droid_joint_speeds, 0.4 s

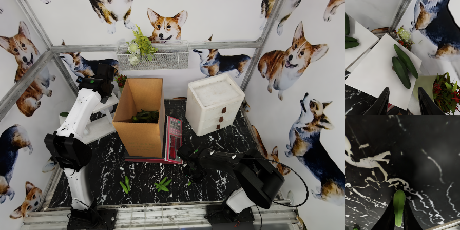R joints 40 86 40 -44 -1 80, 162 -160 13, 0 1 -100, -62 -78 0, 14. L joints -11 117 128 -62 -33 -71, 513 292 303, 63 43 -65, 78 -43 46, 47. Camera -122 -47 854, 65 -2 -76, -4 -100 -1

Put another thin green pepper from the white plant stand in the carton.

[0.01, -0.33, 0.43, -0.70, 0.03, -0.38, 0.88, 0.07, 0.15, -0.18, 0.43, 0.06, 0.07, 0.50]
